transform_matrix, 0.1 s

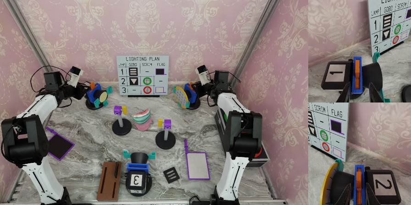R 564 -271 178, 75 44 -50, 49 -87 -2, 22. L 543 301 188, 75 -44 -49, -49 -87 2, 28. Camera -127 -39 879, 63 -1 -77, -1 -100 1
right matrix: 0.445 0.493 0.748 0.564 0.231 -0.870 0.436 -0.271 0.865 -0.021 -0.501 0.178; gripper: 0.022
left matrix: 0.440 -0.491 0.752 0.543 -0.227 -0.871 -0.436 0.301 0.869 0.021 -0.494 0.188; gripper: 0.028

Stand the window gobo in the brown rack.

right matrix: 0.445 0.494 0.748 0.563 0.231 -0.869 0.437 -0.271 0.865 -0.021 -0.501 0.179; gripper: 0.023
left matrix: 0.443 -0.498 0.745 0.551 -0.243 -0.867 -0.435 0.302 0.863 0.012 -0.505 0.180; gripper: 0.027
